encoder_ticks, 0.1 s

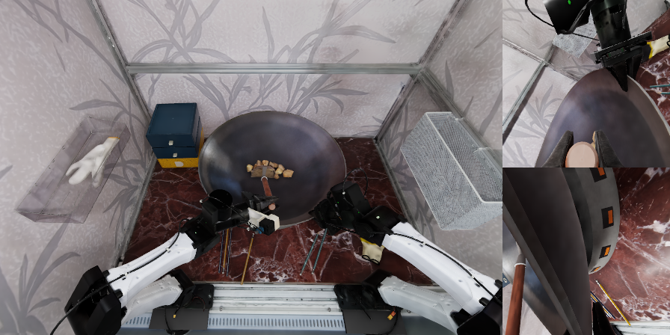R joints 34 59 44 -38 -9 94, 226 -128 163, 43 46 -78, -70 -37 -61, 6. L joints -42 59 34 17 23 59, 213 9 267, 39 -91 -14, -56 -11 -82, 19. Camera -117 70 881, 60 1 -80, 1 -100 -1
2433,2717,2553,1620,1951,3115,6,1571,2720,2431,2245,2312,2725,19

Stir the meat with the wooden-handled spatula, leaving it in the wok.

2433,2717,2553,1620,1947,3121,0,1591,2753,2470,2222,2328,2752,0
